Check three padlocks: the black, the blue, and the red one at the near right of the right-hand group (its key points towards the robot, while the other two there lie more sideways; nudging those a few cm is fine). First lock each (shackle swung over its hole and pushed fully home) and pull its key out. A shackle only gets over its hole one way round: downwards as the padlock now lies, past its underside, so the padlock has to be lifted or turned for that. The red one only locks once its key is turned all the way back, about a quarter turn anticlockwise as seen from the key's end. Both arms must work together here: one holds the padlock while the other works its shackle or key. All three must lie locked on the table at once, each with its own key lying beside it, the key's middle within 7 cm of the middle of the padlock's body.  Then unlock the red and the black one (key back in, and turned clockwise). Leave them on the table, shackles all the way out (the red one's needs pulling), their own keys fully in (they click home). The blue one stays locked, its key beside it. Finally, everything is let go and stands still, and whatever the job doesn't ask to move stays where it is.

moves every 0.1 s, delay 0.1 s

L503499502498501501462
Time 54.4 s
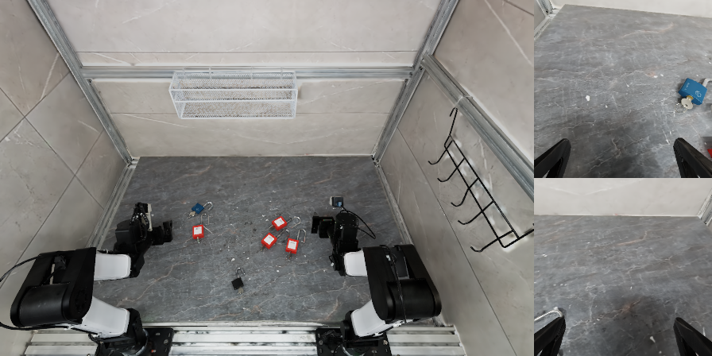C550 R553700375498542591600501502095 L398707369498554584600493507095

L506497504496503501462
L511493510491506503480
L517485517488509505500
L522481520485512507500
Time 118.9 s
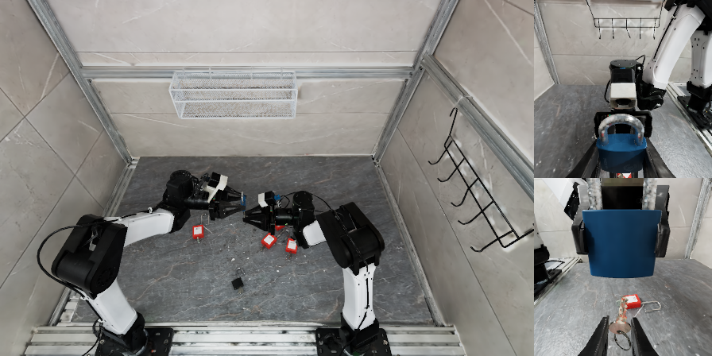C550 R479680359400500500500504600018 L481662361600507499499496400037

R500496500
R500496501
R500496500
R500497500
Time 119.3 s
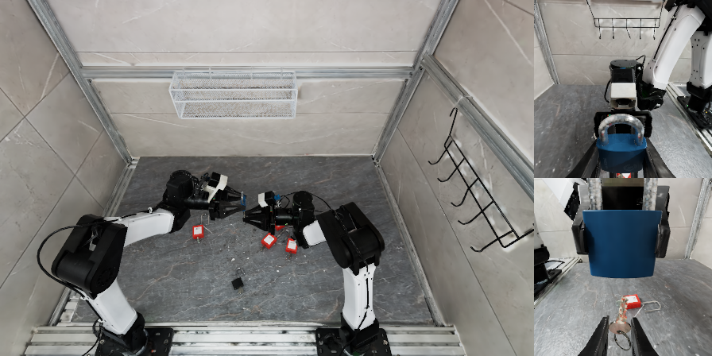C550 R479680359400500500500504600018 L481662361600506499499496400037

R499497500
hold
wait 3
R506501506500502500500 L492499500
R512502511500504500500 L484498500
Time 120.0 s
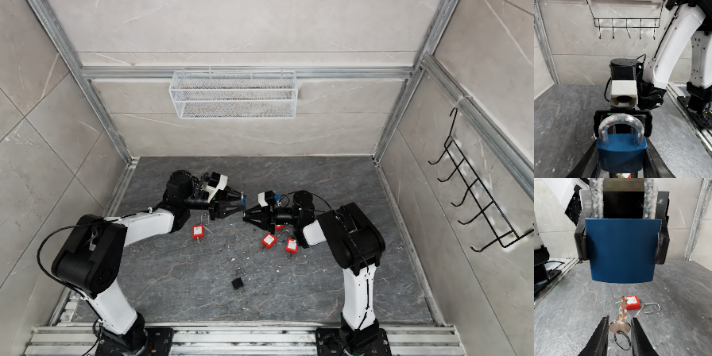C550 R479679359400499500500503600018 L480662361600506499499496400037

R523503519500508499500 L472499498499499503490
R531505526500511498500 L465500495498497505490
R530506524499511497500 L467497491498498506490
R521509518497510491500 L473502484496496510490
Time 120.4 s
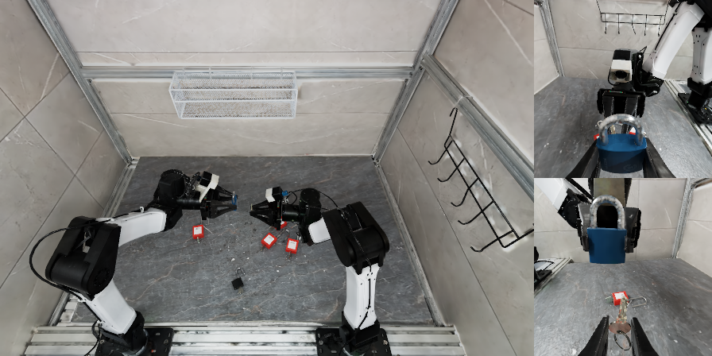C550 R487679367401500510510503599018 L470664362599510503504492400037

R512513512494510485500 L479511480493495515490
R502515506491509479500 L482518479490492519490
R495520501489508475500 L481522480489489522490
R490528496486507472500 L480522482489488523490
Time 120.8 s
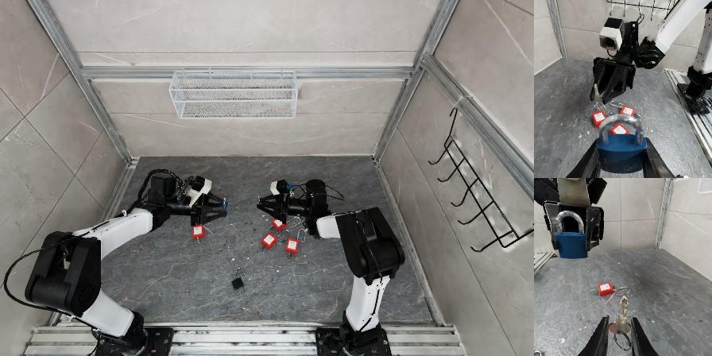C550 R489676371403513521521502598018 L465669357596525508512484402037

R489536491484506471500 L479522483489488524490
R491539489483507470500 L478523483488488524490
R494537489483507470500 L478523483488487524490
R495532488484507470500 L478522482488487524490
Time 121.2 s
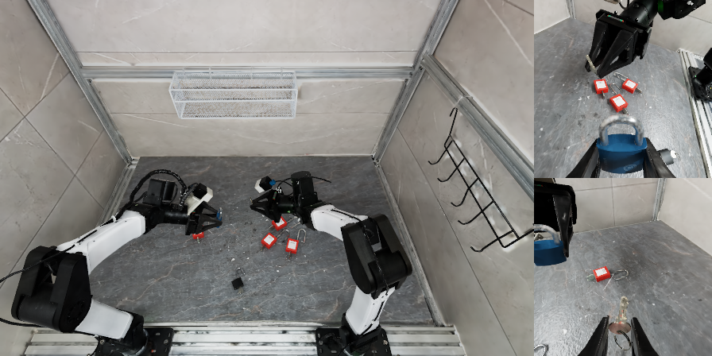C550 R484681370411540523528507596018 L459677353587547515528477407037

R496527489486507470500 L478522480489488524490
R497526488486507470500 L478524478487488524490
R498528487486507470500 L479526477486488524490
R499533487484507469500 L478527476485487524490
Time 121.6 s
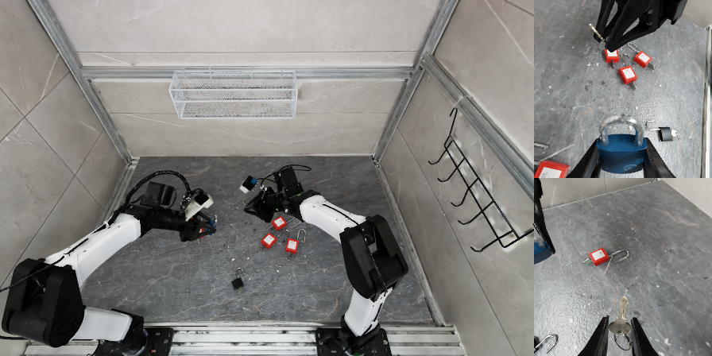C550 R479681368425562524536506593018 L453683349572566519544477413037

R500539487482507468500 L477527476485486524490
R501543486481508467500 L475526475485486524490
R503542484481509467500 L475525475485486524490
R504539483482509468500 L474525475486486525490
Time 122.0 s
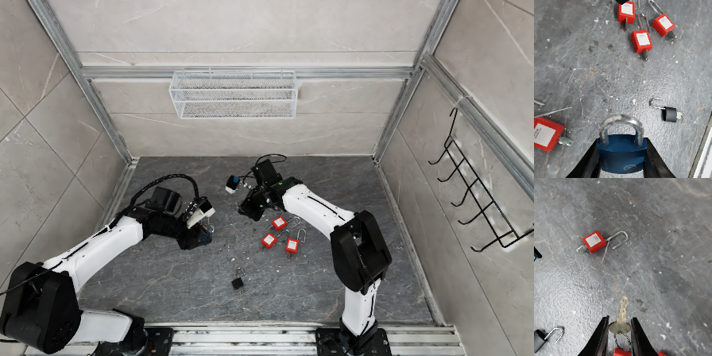C550 R474685367445581521542505591018 L448691344554583517559477423037

R504536483482509468500 L473525475486486525490
R506535483482509467500 L472525475485485525490
R507535482482509467500 L471526475485485525490
R509535479482508467500 L471528474484485526490
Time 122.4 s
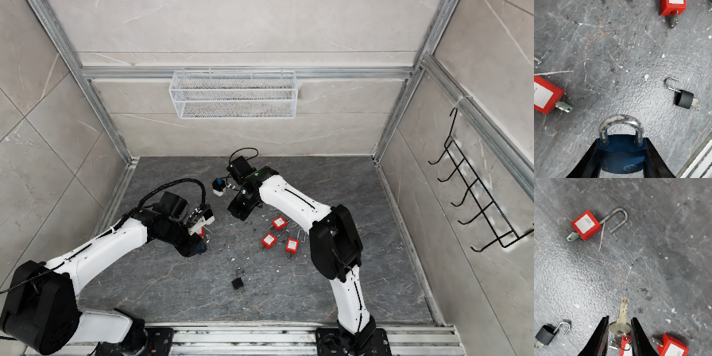C550 R470688367467593516549502587018 L443698339533593512572483433037

R512534477482508468500 L471528474484486526490
R516531478484507472500 L471526474485486526490
R519528478485506475500 L471524475486487525490
R521525480487504481500 L474525477488489521490
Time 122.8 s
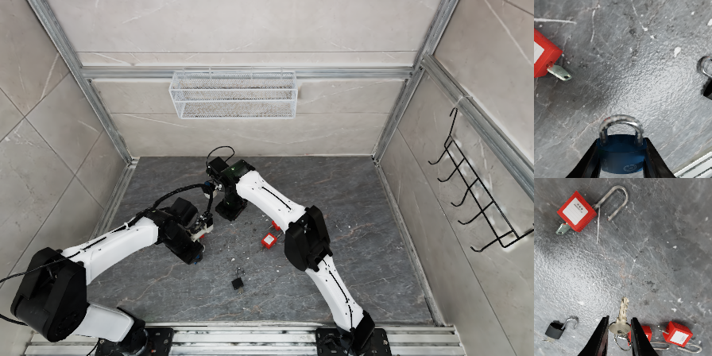C550 R467691365486599509555500584018 L438706335512599503582492444037

R519522483489502485500 L477526480490491518490
R517522484491501488500 L480524482491494515490
R512521487492501490500 L485520486494496511490
R509521489493500492500 L489515490496498508490
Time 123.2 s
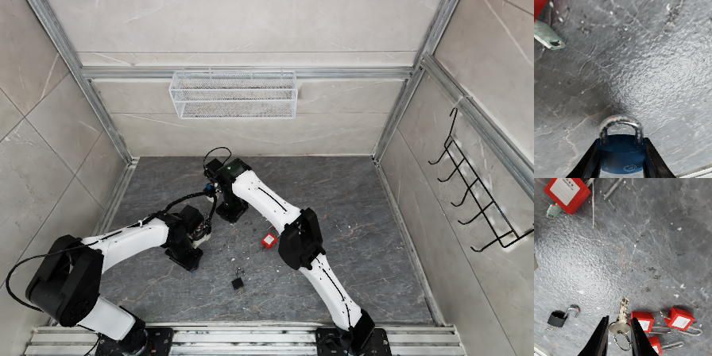C550 R470691363493600506556499583018 L434714332501600496587497451037

R508521490493500492500 L491513491497499506490
R507519492494500494500 L492511492497500506490
R505514494496500495500 L492509491497500505490
R503505496 L492508490497500505490
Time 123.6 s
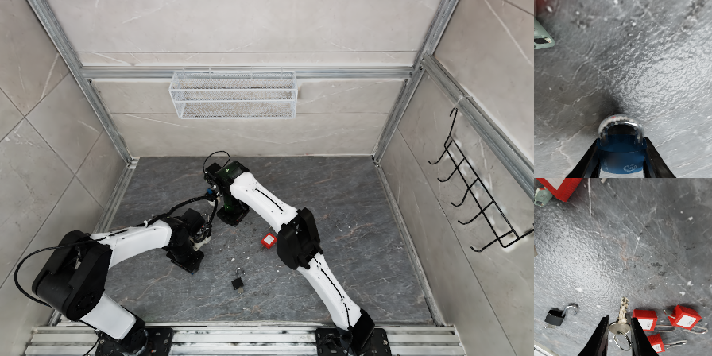C550 R471696361498600502556500583018 L434718332500600496588498452037

R502501498 L492509490497500505490
L491510489496500506490
L491507489496501506490
L491504489496501506490
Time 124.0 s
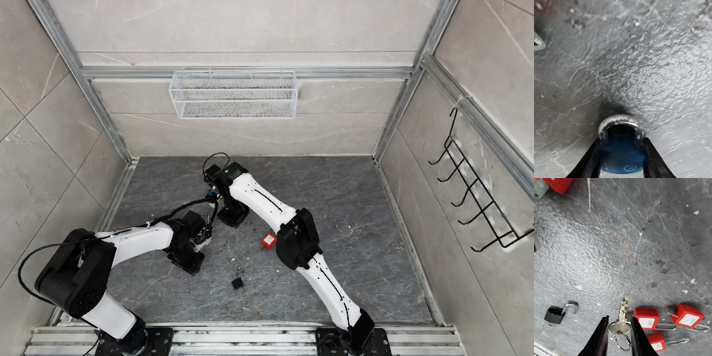C550 R472696361499600501556500583018 L434720332501600497588498452037

L491503489496501506490
L491503489496501506490
L491503489496501506490
L491503489496501506490
L491503490496500505490
L492503490496500505490
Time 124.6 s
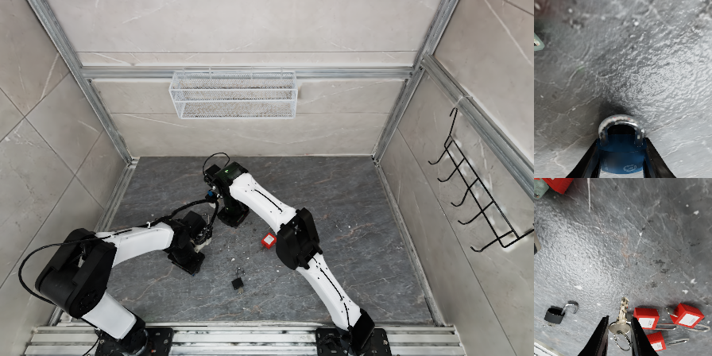C550 R472696361499600501556500583018 L434720332500600497587499451037

L492503490496500504490
L493503491496500504490
L493503492496500503490
L494503492496500503490
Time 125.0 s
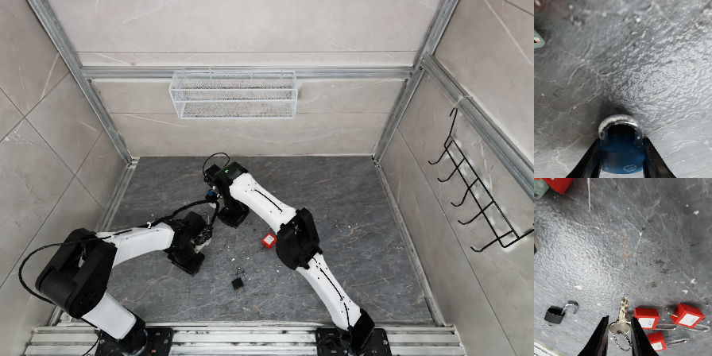C550 R472696361499600501556500583018 L433720332498600497587500451037

L498501496498500501490
L501499501501500499490
L502500501501500499515
L502500500500500499515
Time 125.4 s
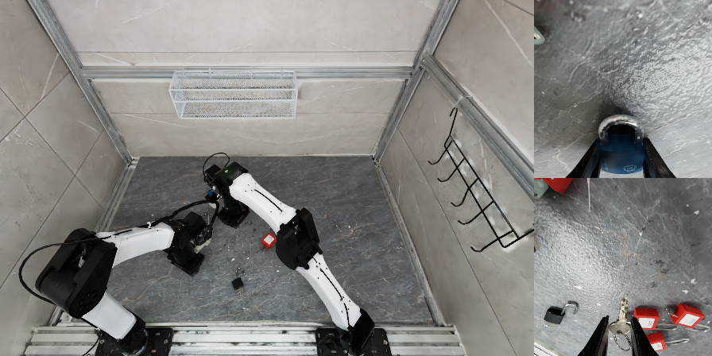C550 R472696361499600501556500583018 L433720331498600497587501451038

L501500499500500499514
L503498501
L503498501
L503498501
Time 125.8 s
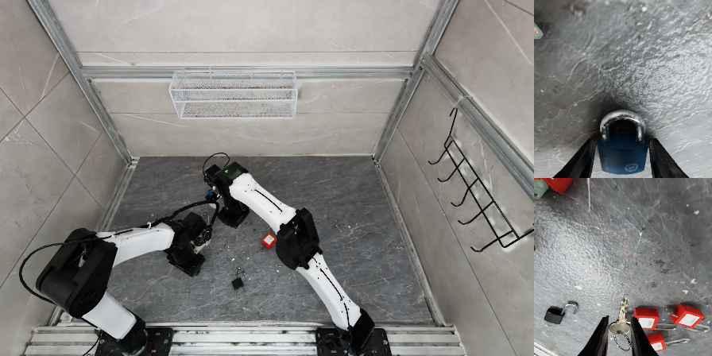C550 R472696361499600501556500583018 L432720331497600497587501451051

L503498501
L503498501
L503491501
L503483500
L502469504501498497500
L501455509503497496500
L503452514505497494500
R497501495500499500500 L499451519506494492471
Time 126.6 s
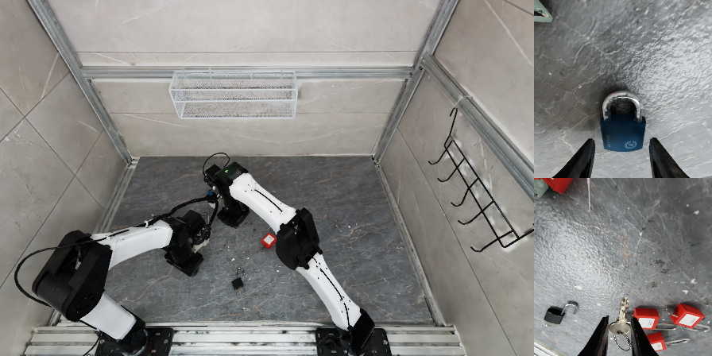C550 R472696361499600501556500583018 L432713332497600496588501452051

R495503492500497500500 L492453520505492491471
R493503488500496500500 L489452522505491489485
R492498491501497502500 L495460518506494490500
R487495485502494503500 L496461519507494489500
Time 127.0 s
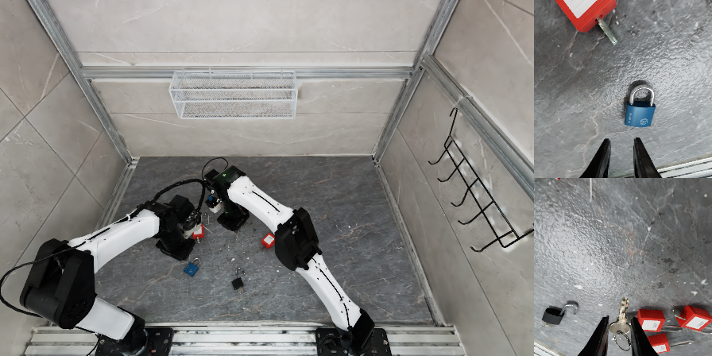C550 R471701358502600498554500584018 L427702337501600499593498463023

R483493479503492504500 L494461522507493487500
R480491473503490505500 L491457529509491485500
R474486469505488507500 L489457534511490485500
R471483469506487508500 L490460533511491485500
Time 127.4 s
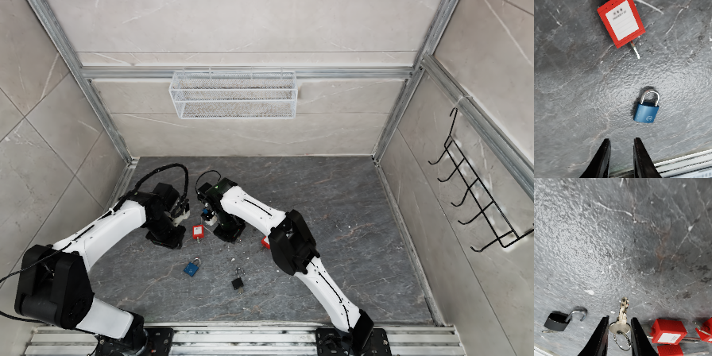C550 R468707349506600496548501588018 L422695344509600503596492474023

R471484470505487508500 L491463531510492485500
R472488470504487508500 L491466532510491485500
R473492469504487507500 L491469533510491485500
R478490474503489506500 L495474528509493487500
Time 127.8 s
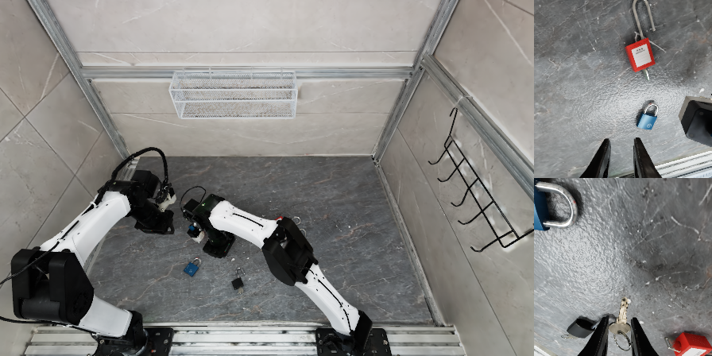C550 R460710337505600497536501593018 L416688352518598511598483486023

R479495480503490507500 L497476525509495488500
R482500486503492507500 L500477522509496490500
R488500491503494506500 L501479519509497491500
R488500496503497507500 L503481516508499493500
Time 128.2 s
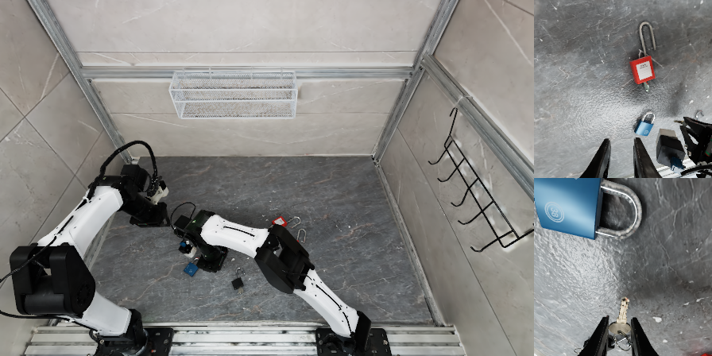C550 R457716331505600497528501596018 L414686355524596514597477492023

R486499500503498507500 L504482514508500494500
R487500500503498506500 L504482514508500495500
R488496500502498506500 L503482514508500496500
R489499498502499504500 L503482514508500496500
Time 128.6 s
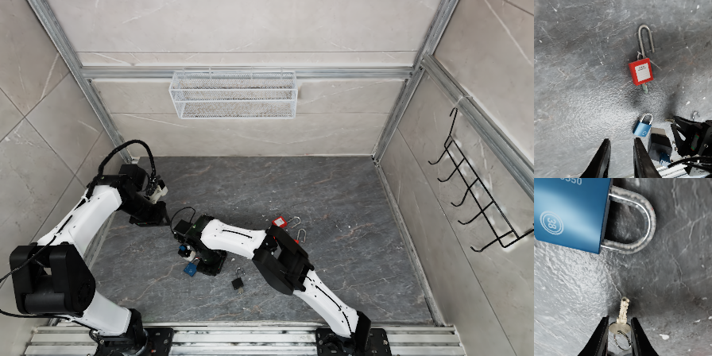C550 R455718331501600499527500596018 L414686356525596514597475492023

R490501497501499503500 L503485512507500496500
R490502496 L502490508505500497500
R491504496 L501494504503500499500
R492504497 L501496502
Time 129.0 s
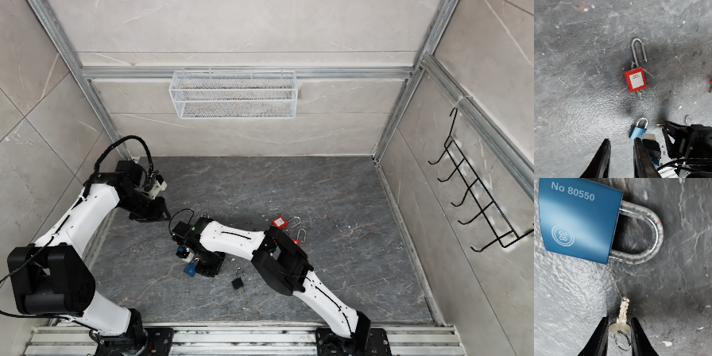C550 R453719330501600500526500597018 L415683359529594519596473491023

R492504498 L500496501
R491503498 L500497501
R490504497 L500497500
R490504497 L500498500
